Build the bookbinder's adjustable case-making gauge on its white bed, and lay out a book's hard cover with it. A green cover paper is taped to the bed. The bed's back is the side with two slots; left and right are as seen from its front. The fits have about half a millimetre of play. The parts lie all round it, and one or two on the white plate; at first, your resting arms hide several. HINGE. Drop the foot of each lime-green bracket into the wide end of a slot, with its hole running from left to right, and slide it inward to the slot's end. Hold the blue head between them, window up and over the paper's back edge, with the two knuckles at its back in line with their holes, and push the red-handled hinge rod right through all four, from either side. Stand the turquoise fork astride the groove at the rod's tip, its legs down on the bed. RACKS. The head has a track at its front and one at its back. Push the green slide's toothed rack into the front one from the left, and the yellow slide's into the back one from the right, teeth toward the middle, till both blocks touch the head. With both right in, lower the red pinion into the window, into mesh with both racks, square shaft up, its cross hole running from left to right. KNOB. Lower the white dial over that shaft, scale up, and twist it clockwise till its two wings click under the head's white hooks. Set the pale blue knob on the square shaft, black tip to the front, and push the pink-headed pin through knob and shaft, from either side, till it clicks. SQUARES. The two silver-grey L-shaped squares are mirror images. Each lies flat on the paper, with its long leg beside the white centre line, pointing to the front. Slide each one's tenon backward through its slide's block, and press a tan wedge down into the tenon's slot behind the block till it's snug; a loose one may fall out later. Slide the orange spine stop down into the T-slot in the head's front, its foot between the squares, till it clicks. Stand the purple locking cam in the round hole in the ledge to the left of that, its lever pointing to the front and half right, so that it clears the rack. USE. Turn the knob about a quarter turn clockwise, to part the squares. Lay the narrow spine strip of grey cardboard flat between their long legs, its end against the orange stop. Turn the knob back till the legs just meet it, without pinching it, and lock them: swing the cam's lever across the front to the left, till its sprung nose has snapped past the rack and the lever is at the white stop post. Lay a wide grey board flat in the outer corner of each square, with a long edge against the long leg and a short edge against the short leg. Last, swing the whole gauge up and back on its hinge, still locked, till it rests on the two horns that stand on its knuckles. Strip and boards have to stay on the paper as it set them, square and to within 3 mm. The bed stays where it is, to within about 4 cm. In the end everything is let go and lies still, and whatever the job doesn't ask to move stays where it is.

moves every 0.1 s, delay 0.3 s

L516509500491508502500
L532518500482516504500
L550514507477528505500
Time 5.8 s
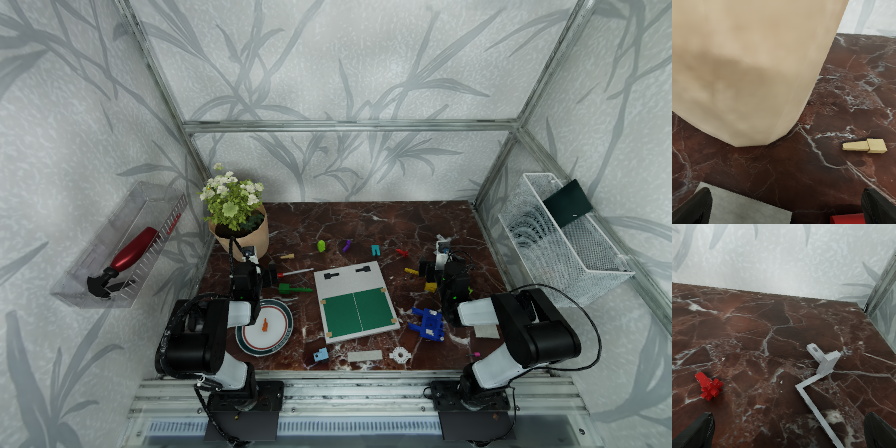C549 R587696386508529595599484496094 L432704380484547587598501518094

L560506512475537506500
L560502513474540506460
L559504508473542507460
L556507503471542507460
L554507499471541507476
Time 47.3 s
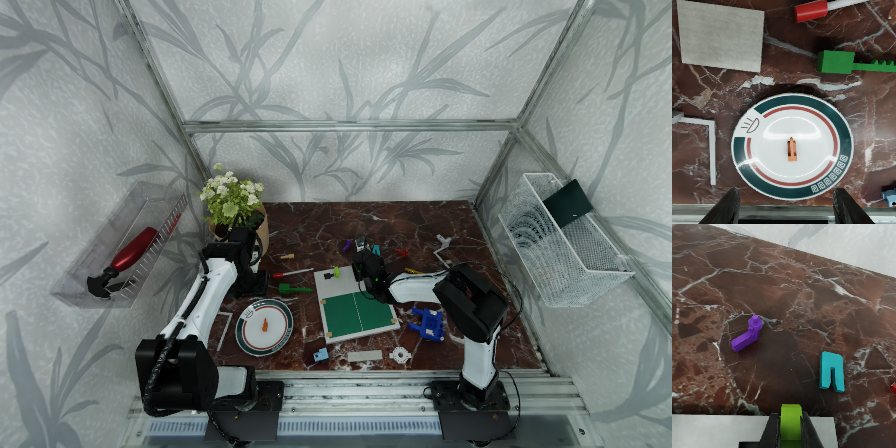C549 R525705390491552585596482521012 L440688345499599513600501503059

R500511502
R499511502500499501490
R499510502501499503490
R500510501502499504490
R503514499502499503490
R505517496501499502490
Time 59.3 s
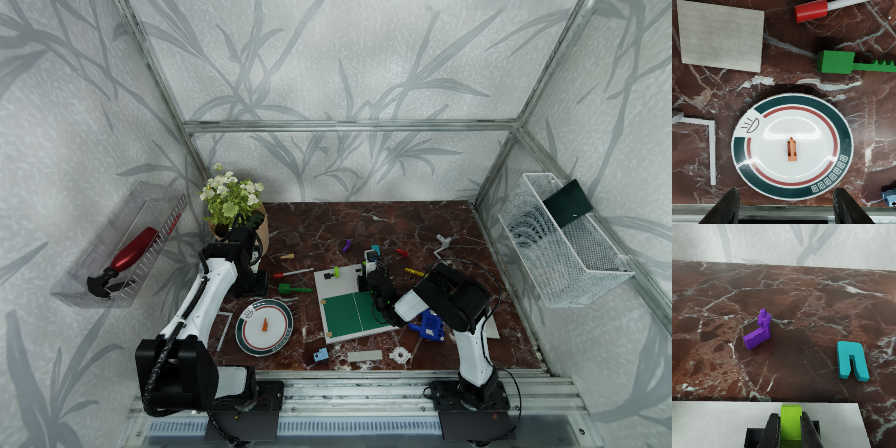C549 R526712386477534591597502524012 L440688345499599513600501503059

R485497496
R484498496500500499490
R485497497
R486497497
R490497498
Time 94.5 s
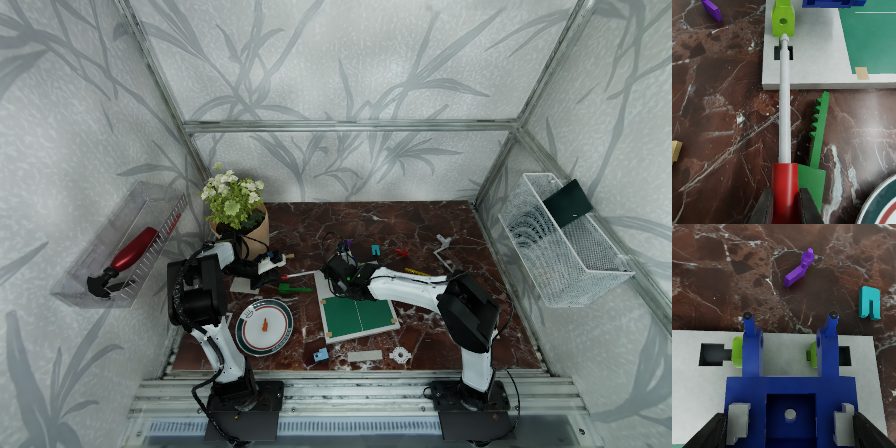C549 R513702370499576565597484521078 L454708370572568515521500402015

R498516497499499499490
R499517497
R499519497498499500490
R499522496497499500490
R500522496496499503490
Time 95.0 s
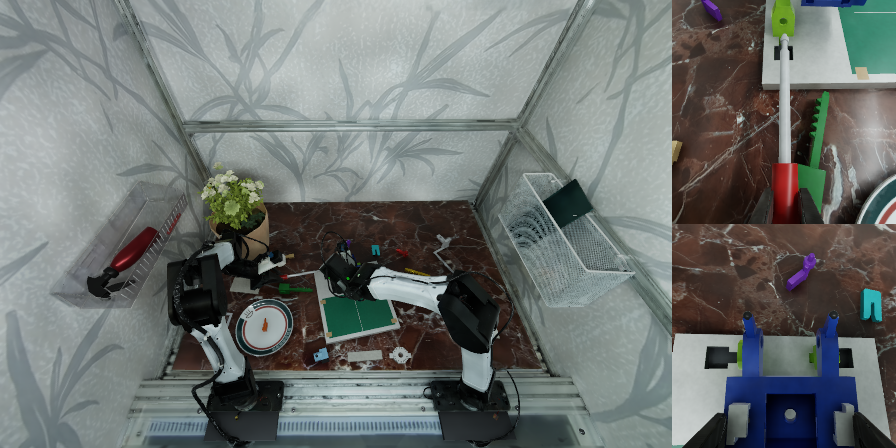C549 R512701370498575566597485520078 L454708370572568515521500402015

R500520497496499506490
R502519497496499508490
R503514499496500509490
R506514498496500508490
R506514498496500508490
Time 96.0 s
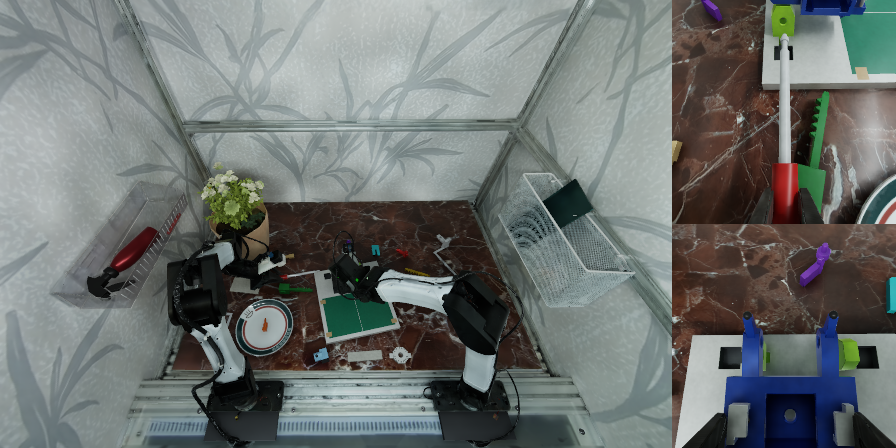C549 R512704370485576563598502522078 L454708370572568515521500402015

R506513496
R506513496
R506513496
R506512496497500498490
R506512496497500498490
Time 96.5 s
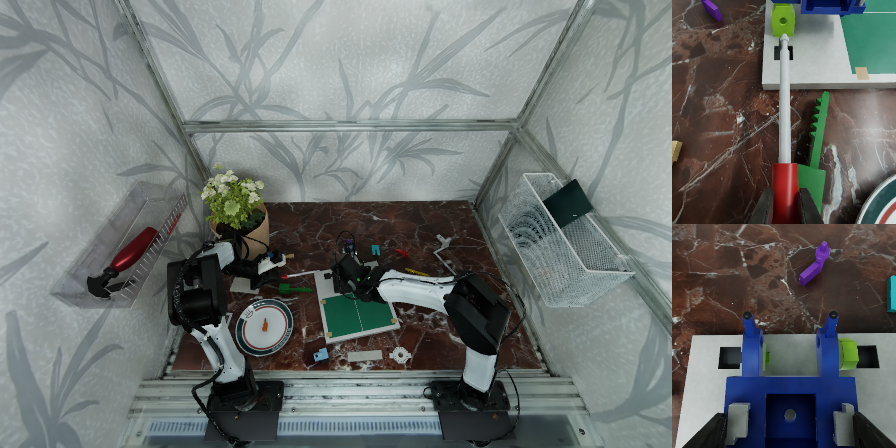C549 R512704370484576563598503522078 L454708370572568515521500402015

R506512496497500497490
R506511496497500497490
R506511496497500497490
R506511496497500497490
R506511496497500497490
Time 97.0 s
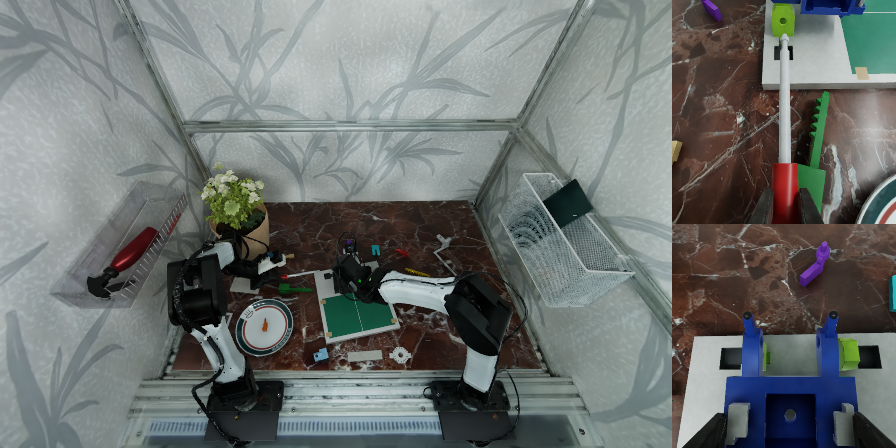C549 R512704370483575563598504521078 L454708370572568515521500402015

R506510496497500496490
R505510497497500496490
R505510497497500496490
R505509497497500497490
R505509497497500497490
R504509497497500497490
R505509497497500497490
R505509497498500497490
R505509497498499497490
R505509497498499497490
R505509497497500497490
R505509497497500496490
R504509497497500496490
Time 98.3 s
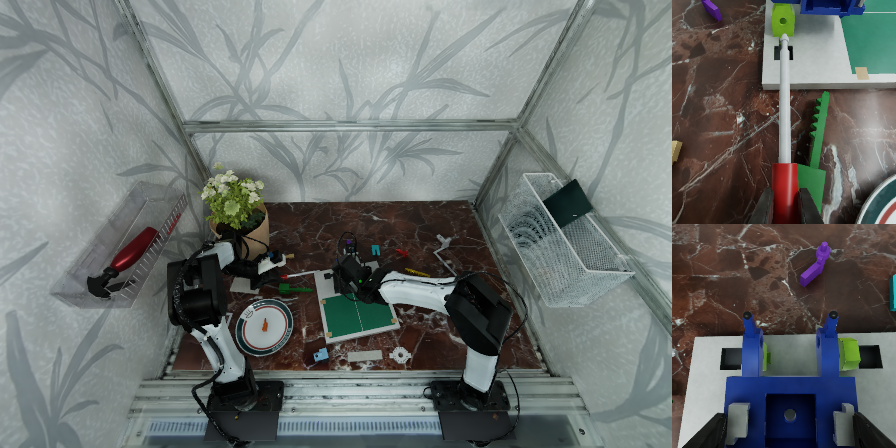C549 R512704370482575564598505521078 L454708370572568515521500402015

R503506496496499500490
R501504495495498504490
R501501495494498506490
R502497495495499507490
R503497495497499504490
R504498496
R504498496
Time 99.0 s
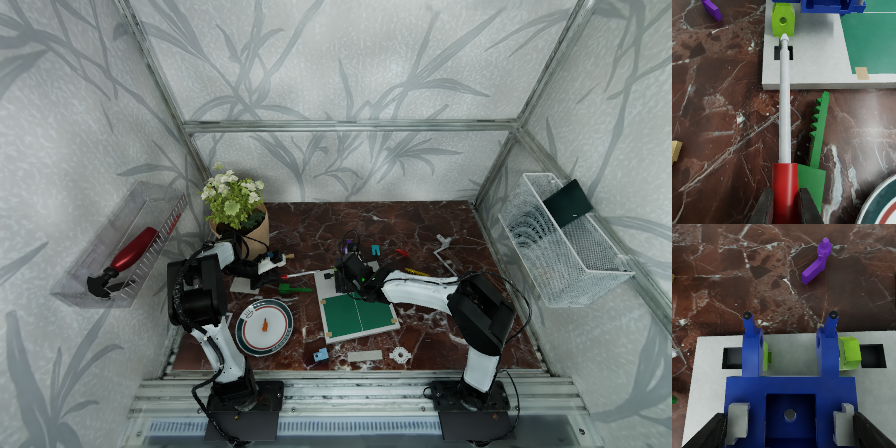C549 R513705370478576561597511521078 L454708370572568515521500402015

R504497497
R505497497
R505497498
R506498498
R506498498
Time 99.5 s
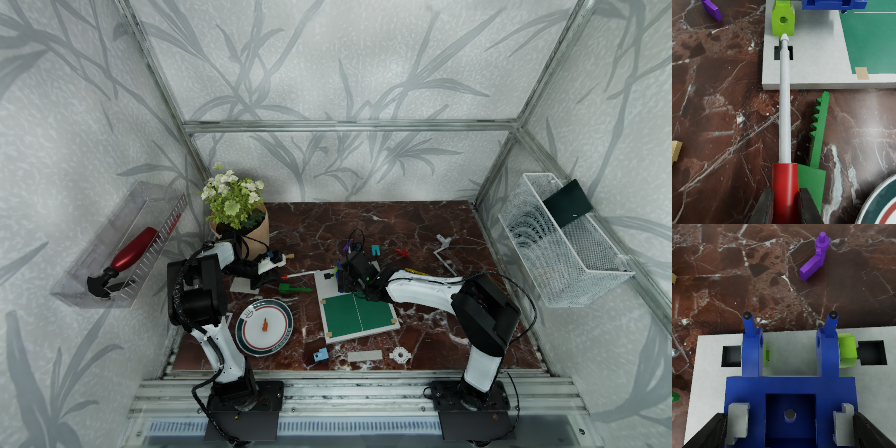C549 R514705370475577560597515521078 L454708370572568515521500402015

R505498498501499497490
R504498498501499496490
R503495501503500497490
R501492505505502498490
R500492506506502498490
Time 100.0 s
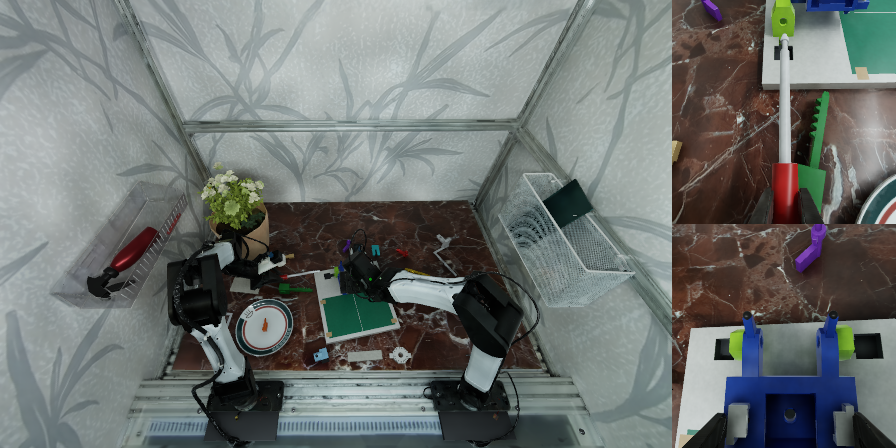C549 R516707368475579556596514523078 L454708370572568515521500402015

R499492506506502497490
R498493506506502497490
R498493507506503498490
R497491508506503499490
R497489509507503500490
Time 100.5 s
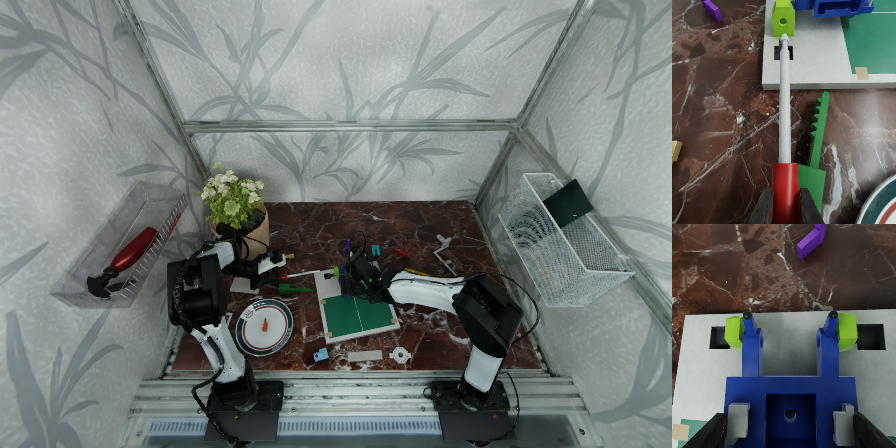C549 R516708367476580555596513524078 L454708370572568515521500402016

R497488510507503500490
R497488510507503500490
R497488510507503500490
R497488510507503500490
R497487510506503501490
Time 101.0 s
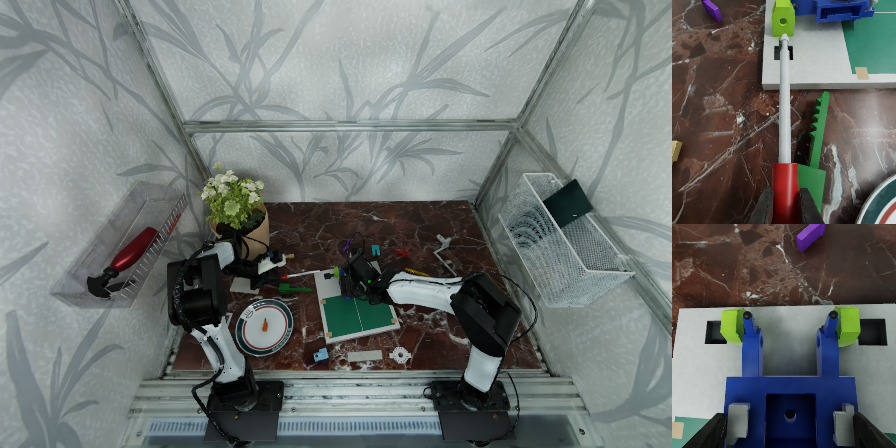C549 R516709366477581554596511524078 L454708370572568515521500402016

R497488510505502502490
R497488510504502502490
R497490508504502502490
R498493506503501502490
R499496503
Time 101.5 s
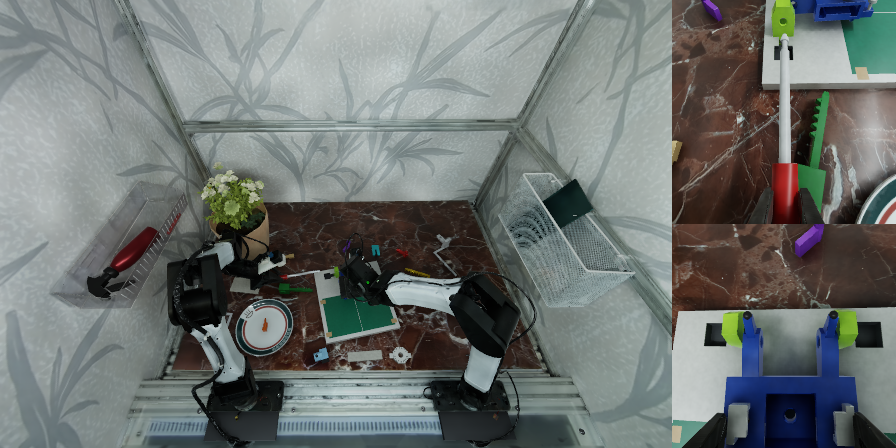C549 R516708367479580557597509524078 L454708370572568515521500402016

R499498502
hold
hold
hold
R500501501500500499490 L509502506500497500490
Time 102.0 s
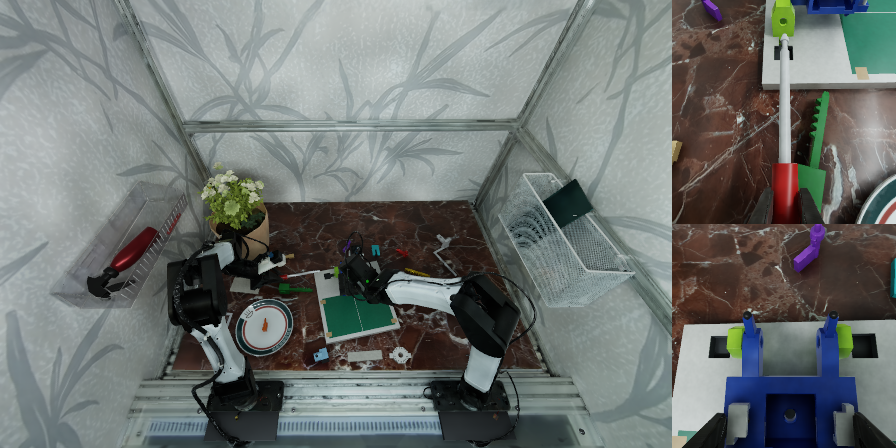C549 R515706368479578560597509522078 L454708370572568515521500402016

R500503501501501498490 L518503513500495501490
R500505501501501496490 L526509513500496501490
R500508501501501495490 L530513512
R499510500501501493490 L521514507501499501490
R499513498500500493490 L512513504500499501490
R499513496500500493490 L504509503
R499513494499499494490 L501507501
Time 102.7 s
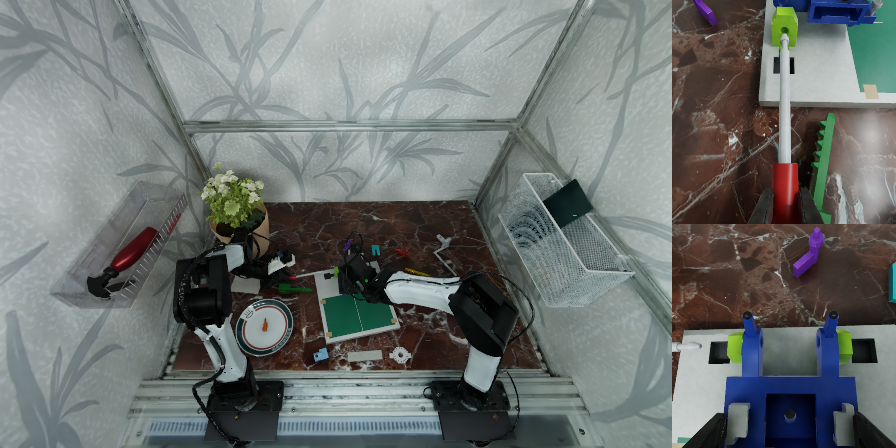C549 R515707370481577561597507521078 L463712371572568515522497403016

R499512493498499495490 L501505501
R500511493497498496490 L501504502
R500510493497498496490 L500503502
R500510493497498496490 L500503502
R500510493497498496490 L500503501
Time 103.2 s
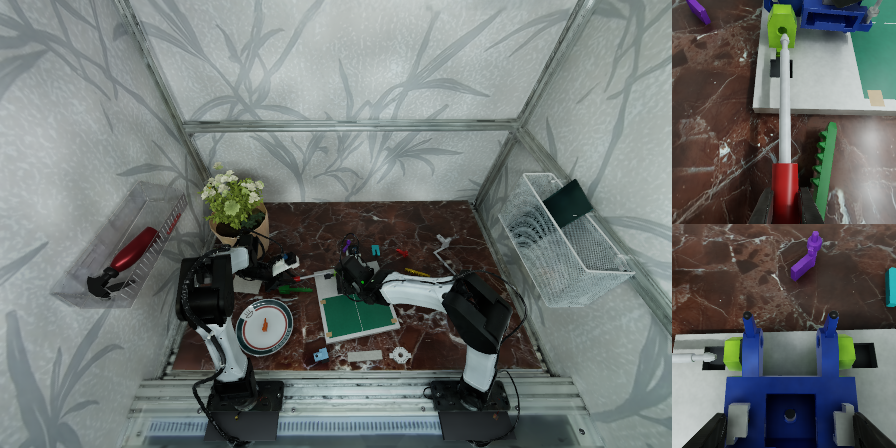C549 R514708370484576563598504521078 L464713371572568515523497403016

R500510493497498496490 L500503501
R500509493497498497490 L500503500
R501508493497498497490
R501505494498498498490
R501504495
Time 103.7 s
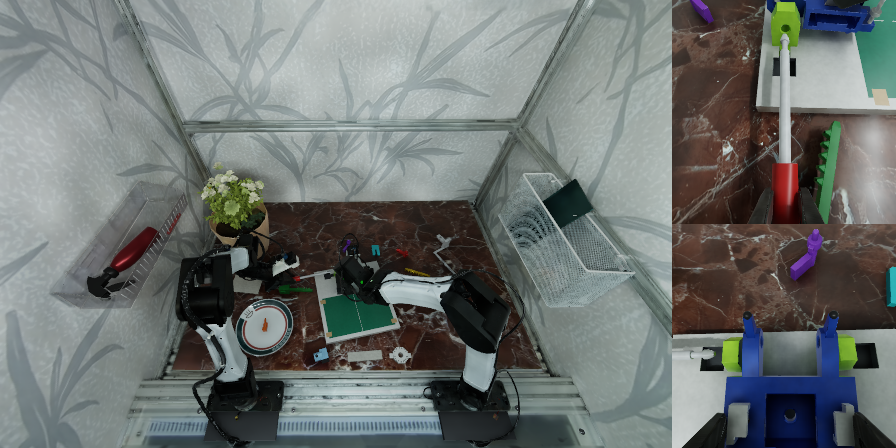C549 R514709370485576563598503521078 L464714371571568516524498403016

R500503496
R501503497
R501503497
R501503498
R500503498
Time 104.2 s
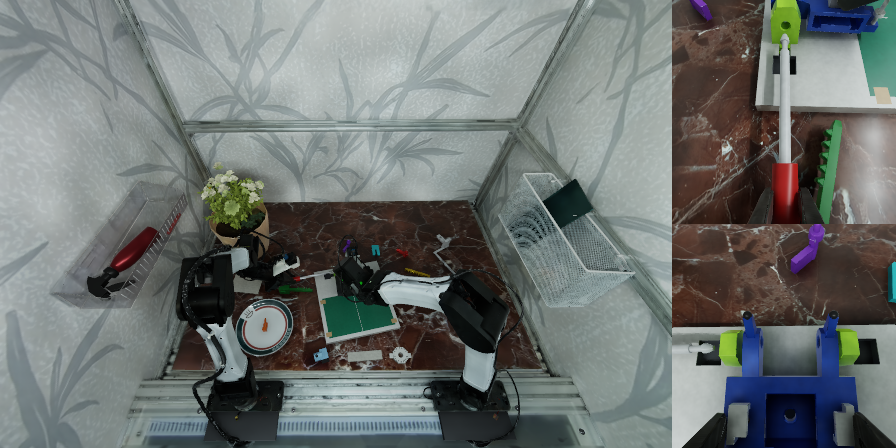C549 R514709370485577562598501521078 L464714371571569516524498403016

R500503498
R500502498
R500502498
R500502498
R500501499
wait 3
R500501500 L502499502
L505499504
R500502500499500500490 L507499505
L508498506
L506497506
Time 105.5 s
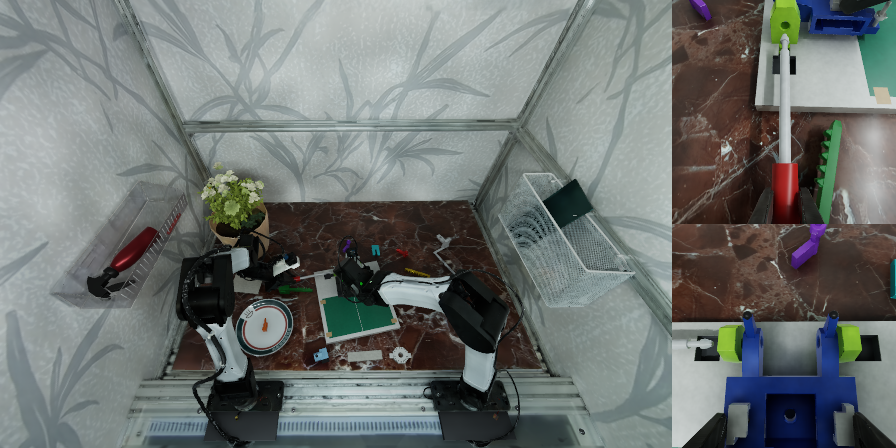C549 R515710369485578561597501522078 L465715371571569515523497403016

L505497506
L504497506
L503498506
L504498504
L504498503
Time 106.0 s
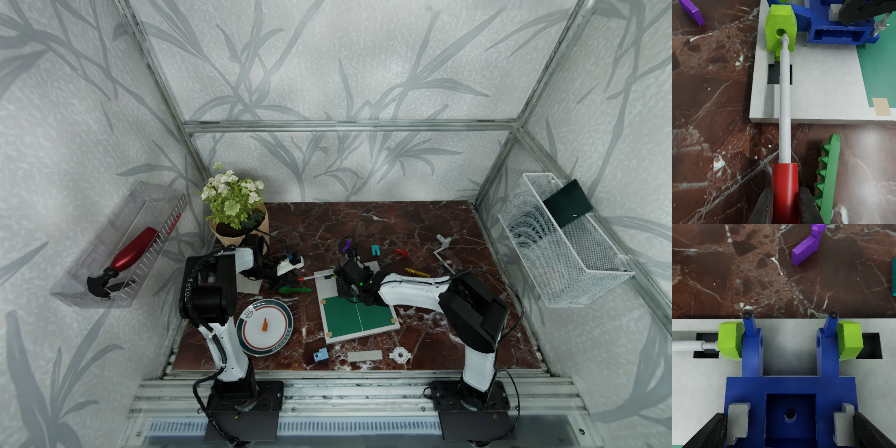C549 R515710369485578561597501522078 L467715371572568514523496403016

L502498503
L501498502
hold
hold
hold
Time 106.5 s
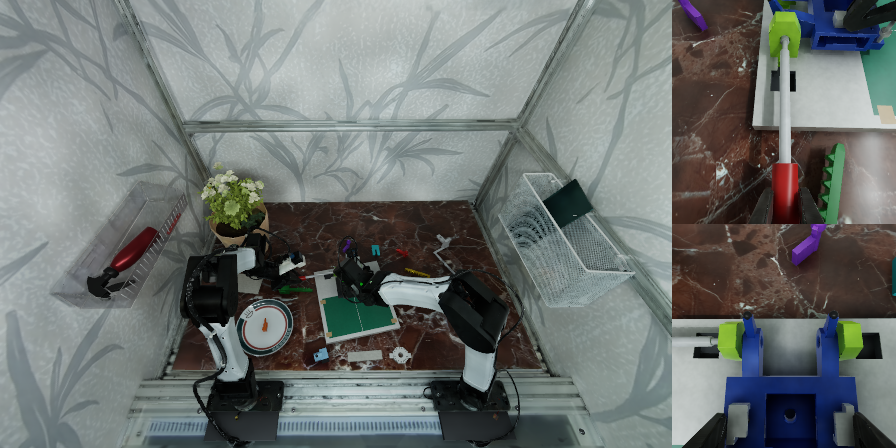C549 R515710369485578561597501522078 L469715372572568515523497403016

hold
hold
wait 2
L499498501
L498499500
L498499500
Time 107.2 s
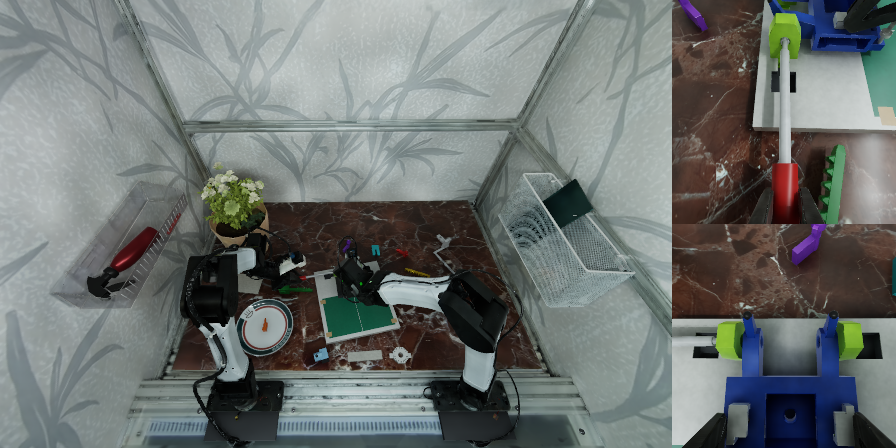C549 R515711369486578561597501522078 L469715372571568515523497403016

L498499500
L503498503
L508498506500499501490
L513498507
L517498509
L518498509
L519498509
L520498509
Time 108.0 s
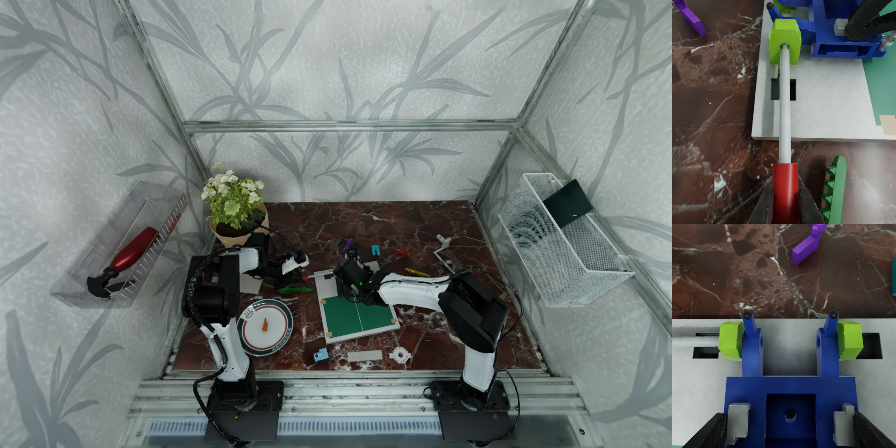C549 R515711369486578561598501522078 L472715373571569515524496403016

L519499508
L516499506500500499490
L514499504
L509499504
L506500503
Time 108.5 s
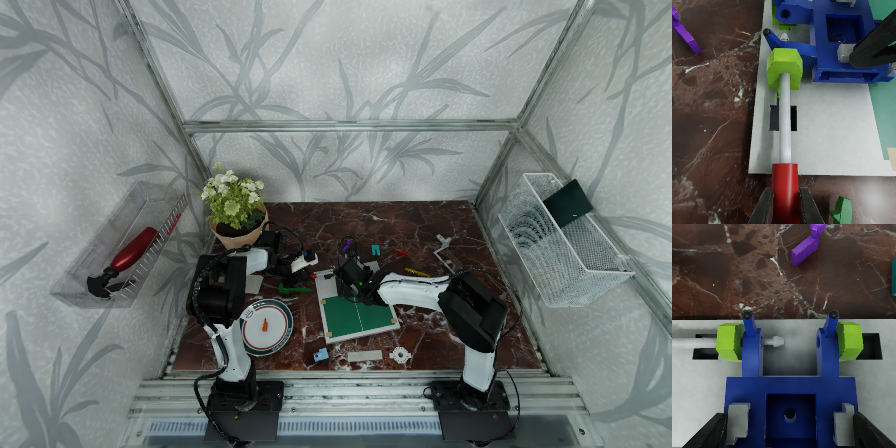C549 R515711369486578561598501522078 L479714374570569515524497403015

L504500503
L504499503
L504500503
L503500503
L503499503
